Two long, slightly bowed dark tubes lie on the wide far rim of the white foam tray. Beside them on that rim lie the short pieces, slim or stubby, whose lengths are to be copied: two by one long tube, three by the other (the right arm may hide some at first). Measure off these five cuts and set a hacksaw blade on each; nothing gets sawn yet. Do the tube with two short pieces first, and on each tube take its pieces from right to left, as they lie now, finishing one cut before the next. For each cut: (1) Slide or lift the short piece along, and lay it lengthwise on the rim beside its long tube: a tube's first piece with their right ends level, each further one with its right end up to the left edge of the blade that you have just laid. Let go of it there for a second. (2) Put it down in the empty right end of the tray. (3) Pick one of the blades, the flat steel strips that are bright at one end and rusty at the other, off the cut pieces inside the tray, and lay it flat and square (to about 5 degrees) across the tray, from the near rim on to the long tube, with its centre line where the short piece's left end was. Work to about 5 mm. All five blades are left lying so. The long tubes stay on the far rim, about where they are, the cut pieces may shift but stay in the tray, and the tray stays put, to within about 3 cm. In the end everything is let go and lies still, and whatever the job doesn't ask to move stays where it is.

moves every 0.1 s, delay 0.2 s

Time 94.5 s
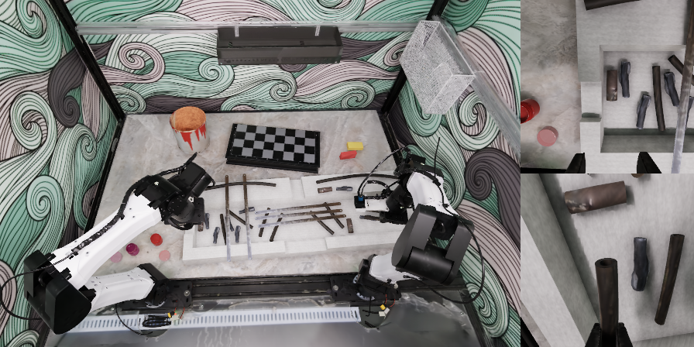C556 R597714346496600498518502598009 L452695341498596529600500507036

R500497504
R500496503
R500496503
R499496502
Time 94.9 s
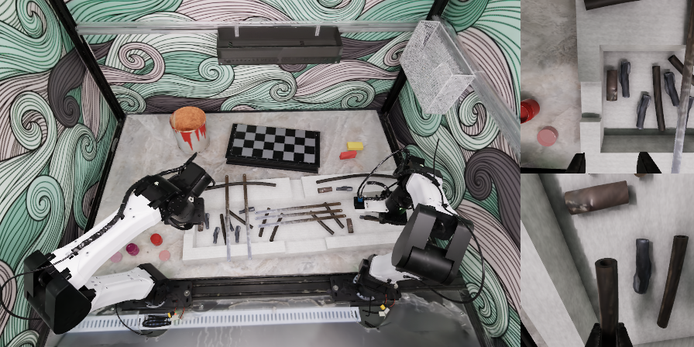C556 R597714346496600498518502598009 L452695341498596529600500507036

R499497502
R500497502
hold
hold
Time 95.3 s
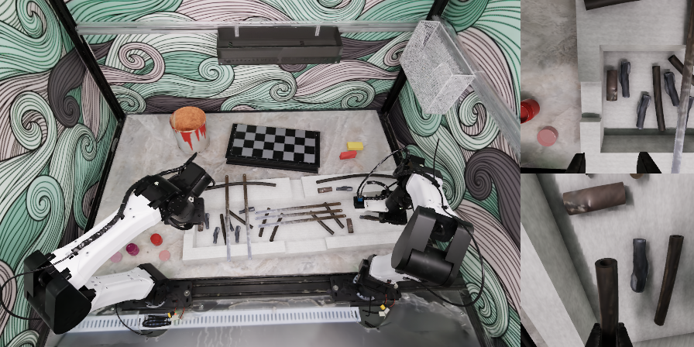C556 R597713346497600500518500598009 L452695341498596529600500507036

hold
R502505504501500499492
R503511508503500499492
R503520508503500499492
R503525506
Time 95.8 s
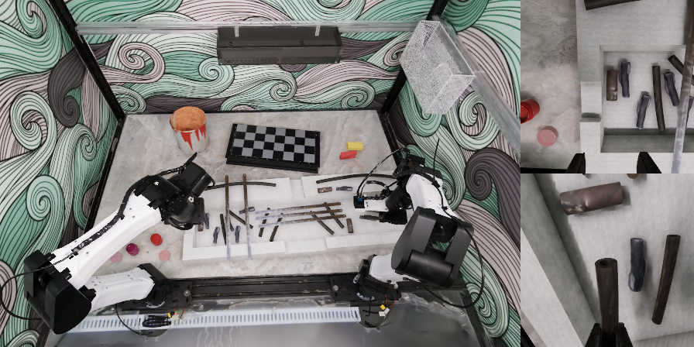C556 R597714347498600501518499598009 L452695341498596529600500507036

R502524505
R502521505
R502517504
R501515502
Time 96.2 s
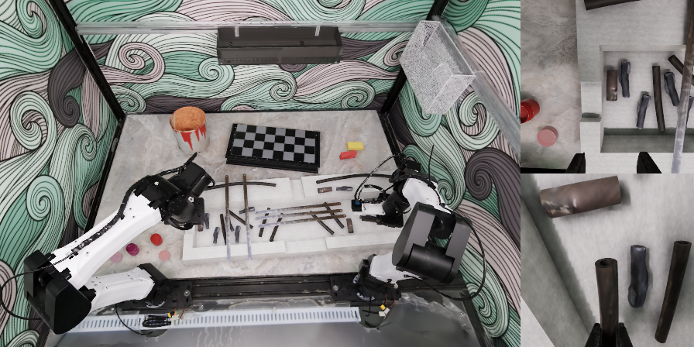C556 R598720347498600503518498598009 L452695341498596529600500507036

R500514501499500500492
R500512501
R500511499498500501492
R499510496497500501492
